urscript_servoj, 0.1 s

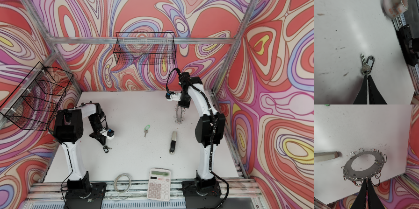R joints 9 118 118 -77 2 -65, 437 -240 181, 21 1 -98, 94 -28 20, 1. L joints 0 125 84 -84 12 118, 256 267 29, -58 -22 -79, -78 45 45, 2. Camera -121 -65 873, 63 -1 -77, -2 -100 0
servoj([0.1614, 2.0619, 2.0635, -1.3357, 0.0339, -1.1312]) # right
rq_move(251) # right
servoj([0.0041, 2.1864, 1.4615, -1.4639, 0.2116, 2.0563]) # left
rq_move(249) # left

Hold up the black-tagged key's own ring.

servoj([0.1596, 2.0539, 2.0684, -1.3474, 0.0159, -1.1347]) # right
rq_move(255) # right
rq_move(255) # left
